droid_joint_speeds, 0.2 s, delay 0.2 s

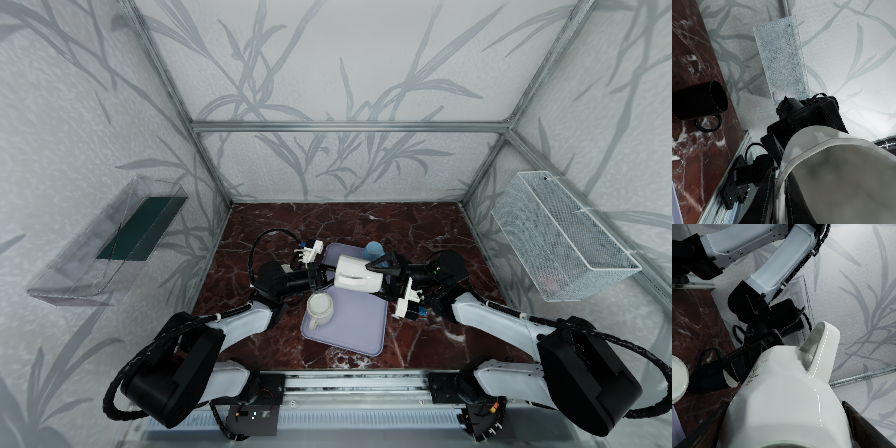R joints 28 78 32 58 -68 -64, 210 -24 272, -9 99 7, 27 -5 96, 75. L joints -24 80 24 65 55 -84, 243 41 234, 17 -98 7, -23 3 97, 8. Camera -49 60 799, 64 0 -77, 0 -100 0

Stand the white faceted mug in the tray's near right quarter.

[-0.20, -0.16, -0.16, 0.14, -0.20, 0.16, 0.00, 0.20, -0.03, -0.05, 0.07, 0.21, -0.06, 1.00]
